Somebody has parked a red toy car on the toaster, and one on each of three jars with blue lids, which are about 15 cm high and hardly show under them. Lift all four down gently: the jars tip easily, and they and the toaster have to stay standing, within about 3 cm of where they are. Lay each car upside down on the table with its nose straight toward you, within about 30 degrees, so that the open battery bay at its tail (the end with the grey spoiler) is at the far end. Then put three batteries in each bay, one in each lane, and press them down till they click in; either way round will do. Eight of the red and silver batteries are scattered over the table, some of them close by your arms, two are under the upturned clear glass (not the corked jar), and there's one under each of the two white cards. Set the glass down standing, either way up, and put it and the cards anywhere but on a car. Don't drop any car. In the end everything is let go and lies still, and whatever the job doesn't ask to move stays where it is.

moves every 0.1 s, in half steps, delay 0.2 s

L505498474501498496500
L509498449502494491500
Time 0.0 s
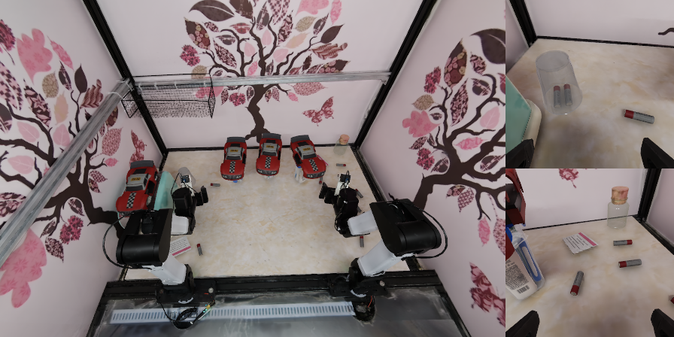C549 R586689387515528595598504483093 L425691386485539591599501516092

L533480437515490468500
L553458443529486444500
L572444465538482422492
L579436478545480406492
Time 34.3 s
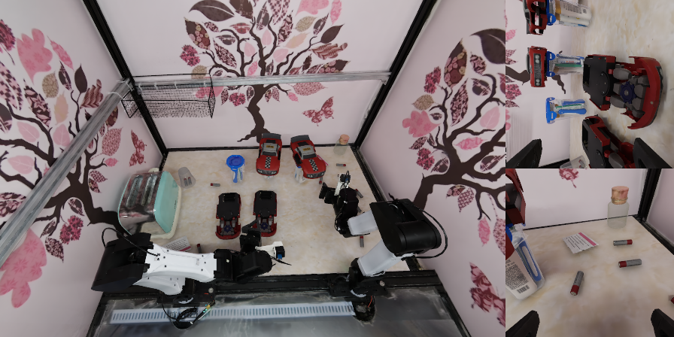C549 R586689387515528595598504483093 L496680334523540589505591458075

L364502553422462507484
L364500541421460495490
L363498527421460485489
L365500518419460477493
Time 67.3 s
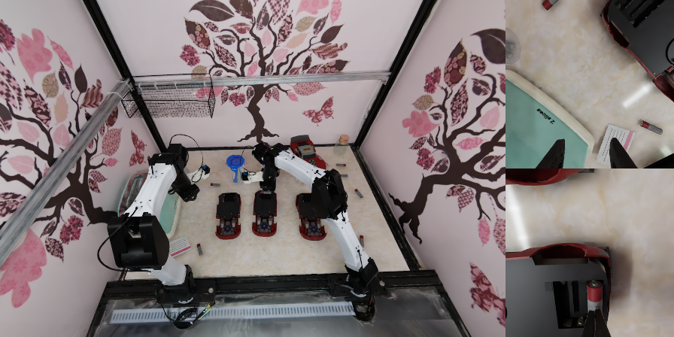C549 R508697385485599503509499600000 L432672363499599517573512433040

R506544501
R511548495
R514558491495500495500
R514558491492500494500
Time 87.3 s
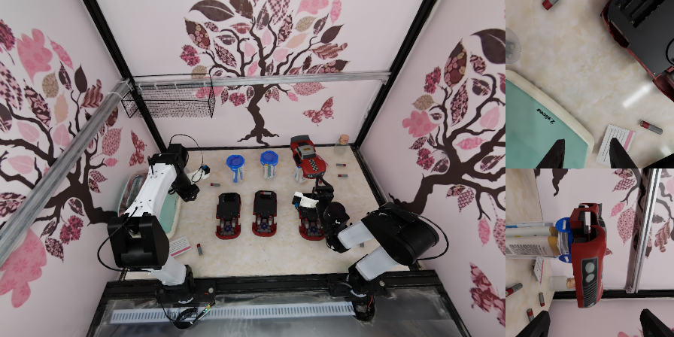C549 R562671378496497600501400497075 L432672363499599517573512433039

hold
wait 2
R499502521500498500500
R497500540
R495500561
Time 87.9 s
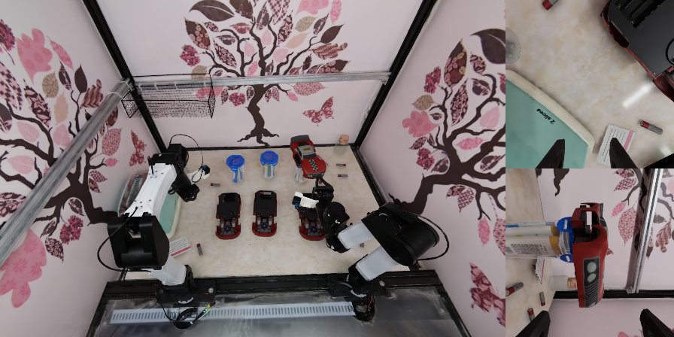C549 R562672378496497600500400497075 L432672363499599517573512433039

R491500568
R491504568500494498500
R490506566498492498500
R489506560498494498500
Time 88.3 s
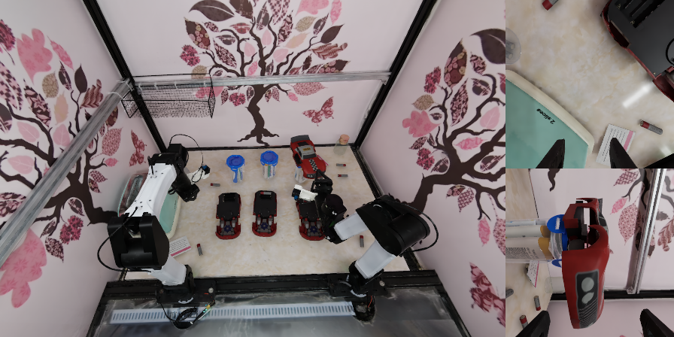C549 R563671387498496600501400496075 L432672363499599517573512433039

R488506554498494498500
R489508541498494498500
R492512530
R494510520
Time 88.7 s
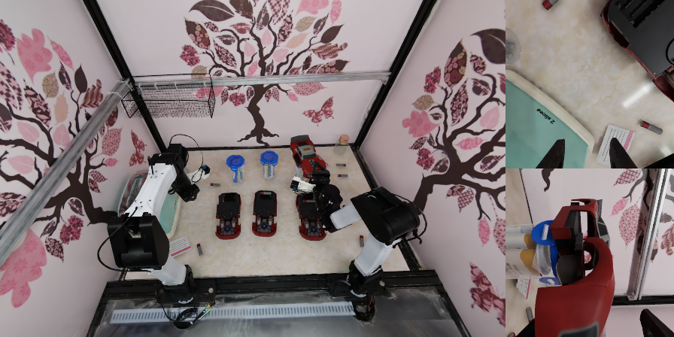C549 R562670396498496600501400496075 L432672363499599517573512433039

R493510514
R494508510
R495510507
R495510507498498500460
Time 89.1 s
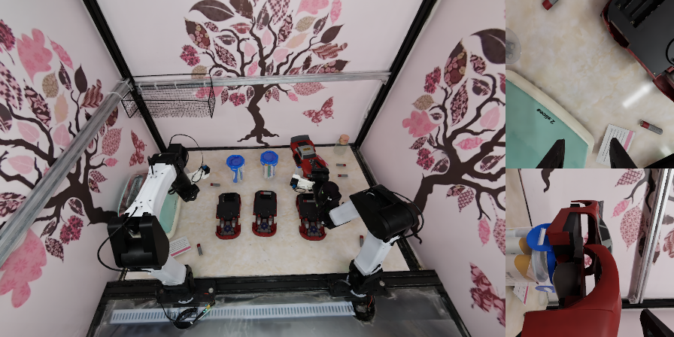C549 R562670399497496600501400496075 L432672363499599517573512433039

R495508505498498500460
R495508505498498500460
R495500505502498502463
R495496505502498502465
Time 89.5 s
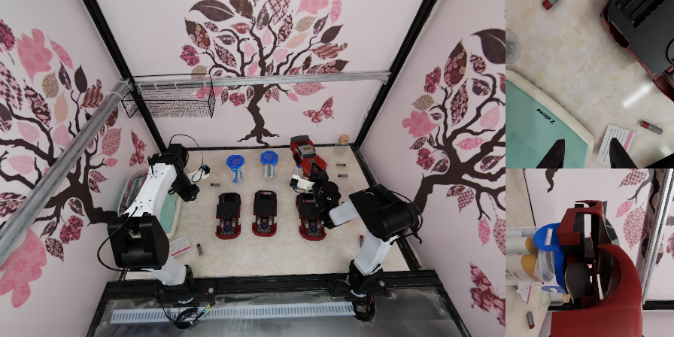C549 R562671399497498600500400498037 L432672363499599517573512433039

R497496503502498502465
R498496500502498502465
R498488498500498500490
R498482498496498499490
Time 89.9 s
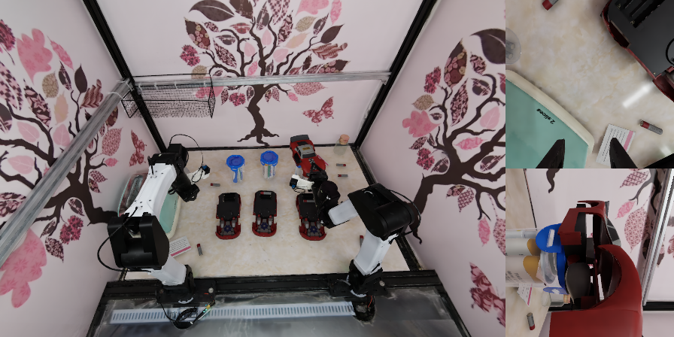C549 R562672400497498600500400498036 L432672363499599517573512433039

R498464498
R500448498498498500490
R500442498504500501490
R500436498511500504490
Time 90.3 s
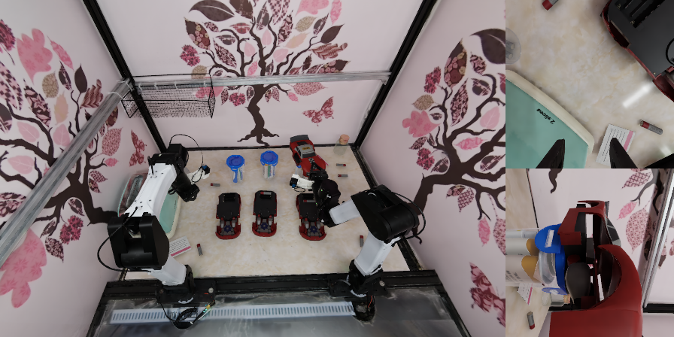C549 R562671400496501600499400501036 L432672363499599517573512433039

R502438500513502505490
R502440500516502507490
R502442500516502507490
R502442500518502506490
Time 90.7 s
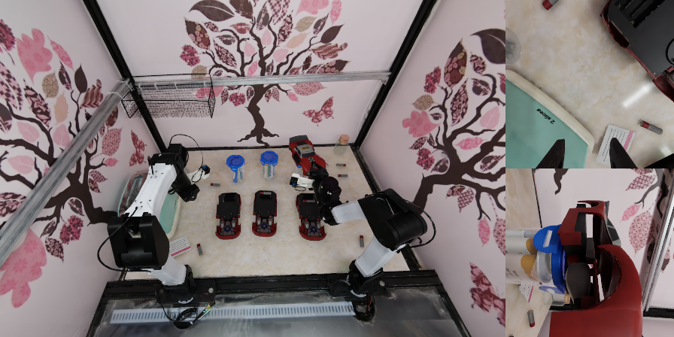C549 R561670400495505600497400504036 L432672363499599517573512433039

R502442500518502506490
R502442498518502506490
R502444500518502506490
R502450500516502507490
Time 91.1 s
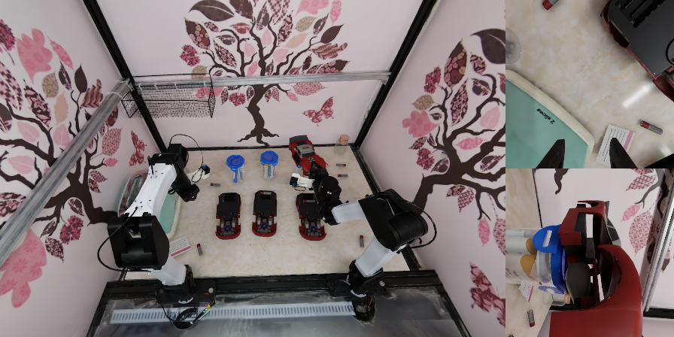C549 R561669400495504600497400504036 L432672363499599517573512433039

R502464500512500506490
R502480500507500503490
R502490500
R500496500
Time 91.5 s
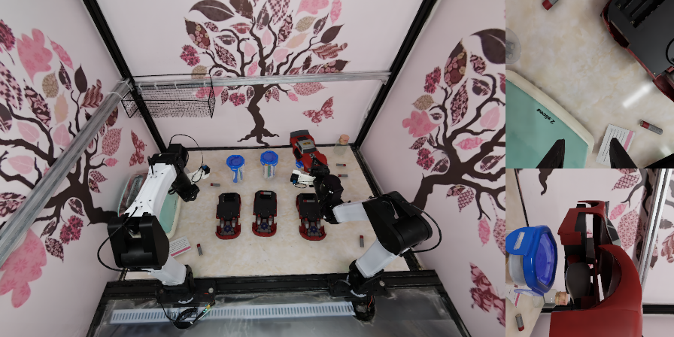C549 R561663400495499600500400499036 L432672363499599517573512433039

hold
hold
hold
hold
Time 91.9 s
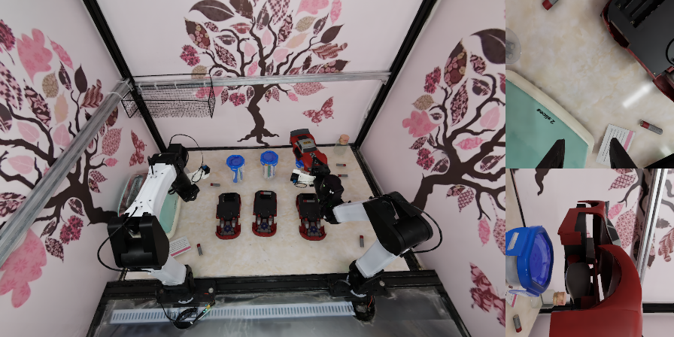C549 R561662400495498600500400498036 L432672363499599517573512433039

hold
R514498489499496525490
R528494477499492549490
R558496458497490579490
R578508444493486596490
R591532441484486604490
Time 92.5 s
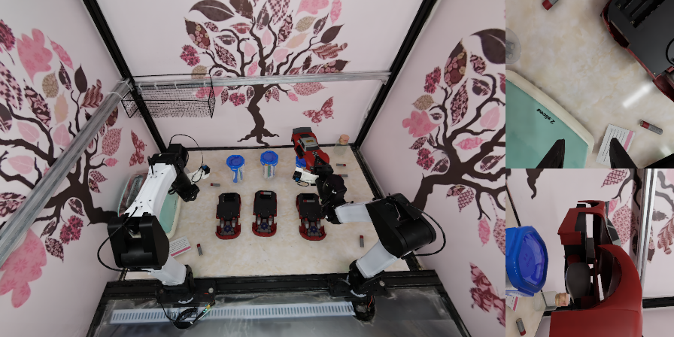C549 R565660399495495600513401496036 L432672363499599517573512433039

R592548445479484607490
R584570446473484609490
R576592448465484608490
R564608447457484610490
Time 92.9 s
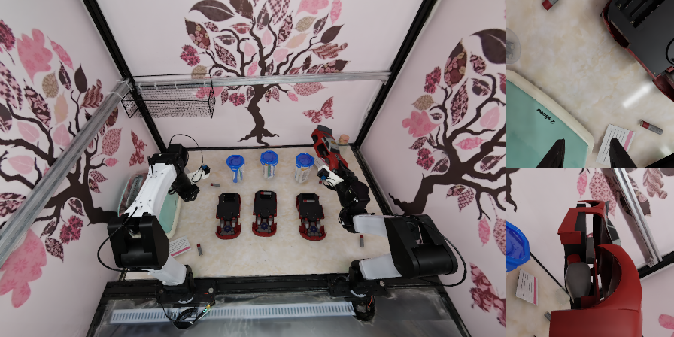C549 R583658390499492600558418494036 L432672363499599517573512433039

R555614445455486611490
R547610442454490613490
R540610442454492615490
R532604444456494616490
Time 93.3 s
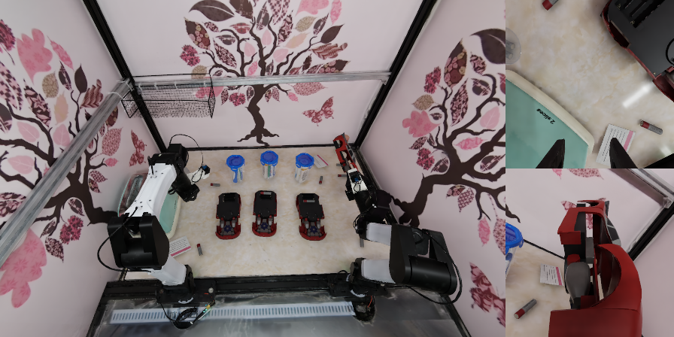C549 R599666383500502600590456501036 L432672363499599517573512433039

R524602443457496618490
R512592446459498620490
R505582448464500621490
R497570451468504622490
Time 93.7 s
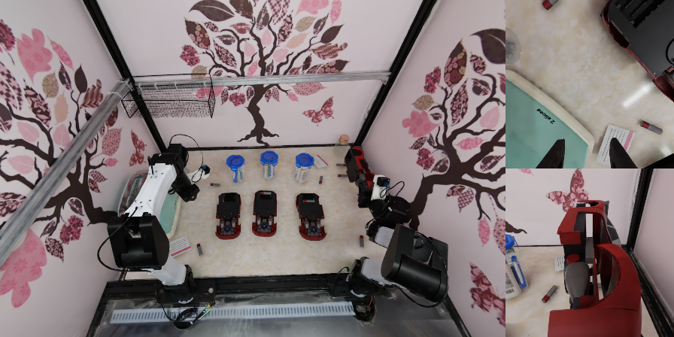C549 R611674375500515599600506499036 L432672363499599517573512433039

R494560456470506622490
R491550459472508621490
R490540463474508621490
R490534465476510620490
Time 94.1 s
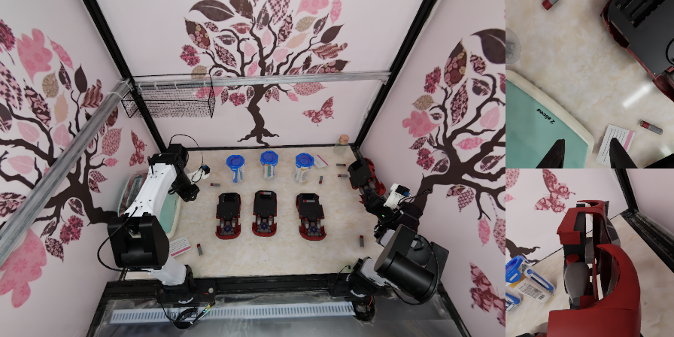C549 R615679369497523597582556489036 L432672363499599517573512433039

R489530468480510619490
R489534468482510611490
R487538470482508602490
R489548478486504583490
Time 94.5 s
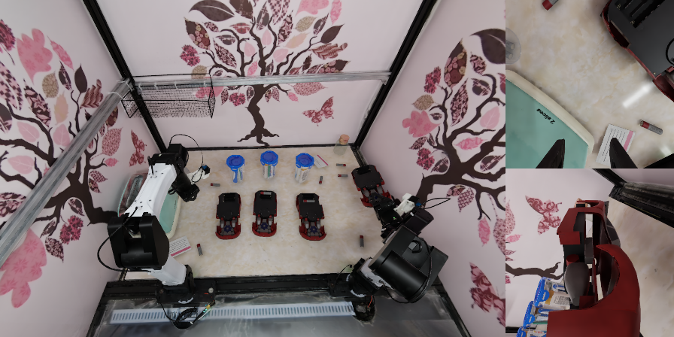C549 R618680364495526596543588478036 L432672363499599517573512433039

R488558484488500566490
R483570487490496545490
R477570491494494528490
R471562488496492519490
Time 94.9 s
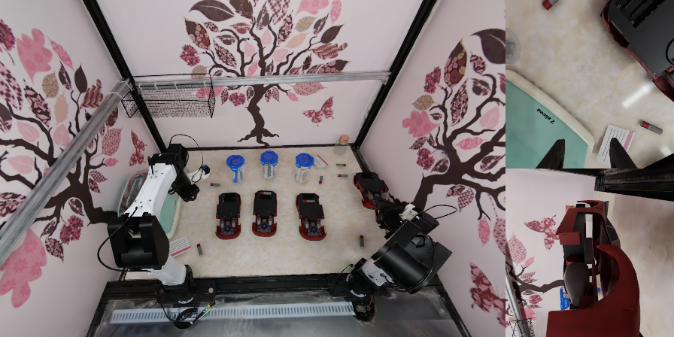C549 R621684362493528596509596473036 L432672363499599517573512433039

R466556487494490518490
R466542487495490515490
R468534487495490513490
R466534485493490514490
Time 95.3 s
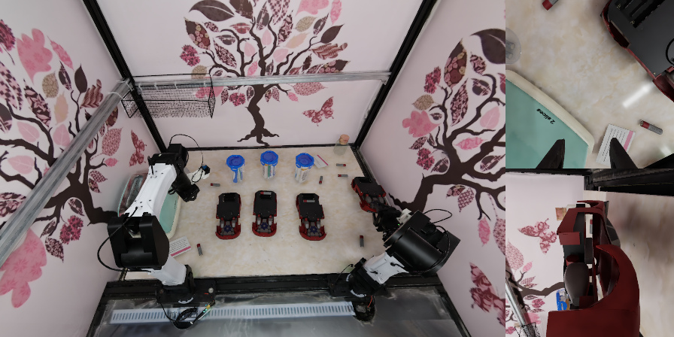C549 R622690362492529595503596472036 L432672363499599517573512433039

R466536485493490516490
R465536483491490516514
R465536483491490516509
R465536483491492516508
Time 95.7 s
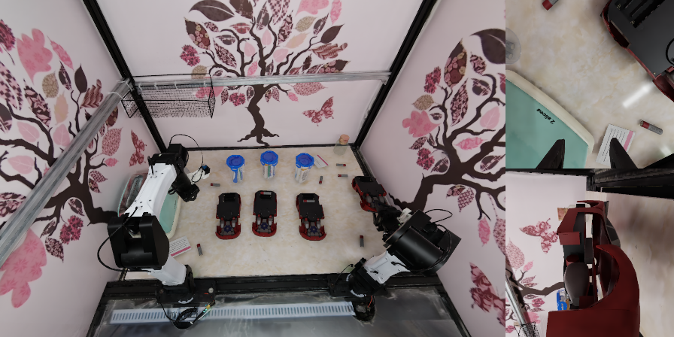C549 R622689362492528596504596473036 L432672363499599517573512433039

R470538484489494517500
R475536487491496514500
R486524493492498510500
R493516495495500505500
